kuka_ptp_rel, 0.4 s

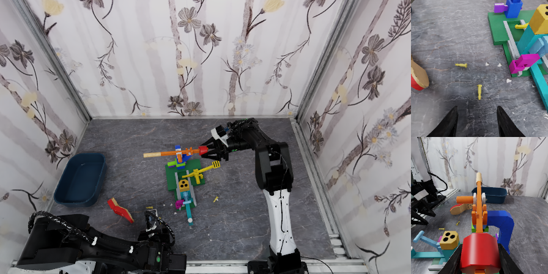R joints 11 135 111 -81 -85 -105, 394 -55 183, -22 97 -8, 98 22 -1, 36. L joints -89 92 38 -47 -53 -103, 141 115 61, 80 11 -59, 14 -99 0, 43. Camera -128 -65 903, 64 0 -77, 0 -100 0

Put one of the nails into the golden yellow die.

R: GRIP(0.0)
L: PTP_REL {A1 3.71, A2 2.44, A3 -3.50, A4 11.14, A5 -0.61, A6 6.03}
L: GRIP(27.9)
